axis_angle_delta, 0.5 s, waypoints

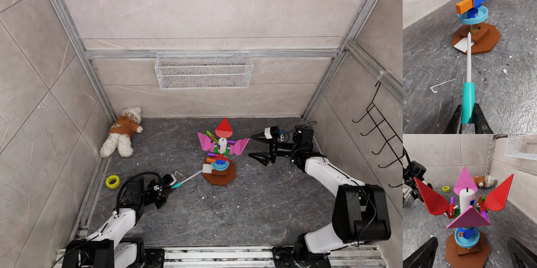R 360 -148 240, 28 95 -16, 96 -28 2, 86. L 253 187 87, 53 -69 -49, -83 -54 -14, 14. Camera -122 67 897, 64 -1 -77, -1 -100 0

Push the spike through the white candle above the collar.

right position: -1.3 -2.3 -0.3; rotation: -0.30 0.53 0.80 1.7; gripper: 8.6
left position: -1.1 0.0 5.5; rotation: 0.30 -0.83 0.47 3.6; gripper: 0.0
